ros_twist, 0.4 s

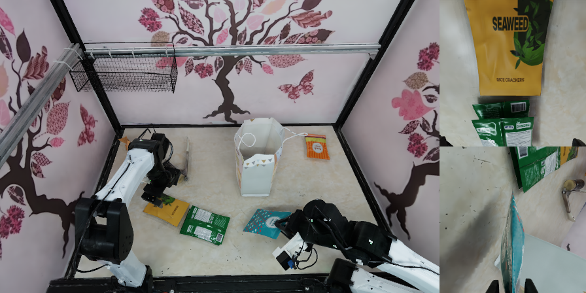R 141 -127 180, 44 54 -72, 44 57 70, 21. L 283 245 140, -4 -9 -100, 90 -44 1, 93. Camera -129 63 884, 64 -1 -76, -2 -100 0

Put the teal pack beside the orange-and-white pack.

right_twist: {linear: {x: -0.002, y: -0.114, z: 0.036}, angular: {x: -0.18, y: 0.17, z: -0.41}}
right_gripper: {position: 0.017}
left_twist: {linear: {x: 0.008, y: 0.029, z: -0.008}, angular: {x: 0.07, y: -0.02, z: 0.03}}
left_gripper: {position: 0.094}
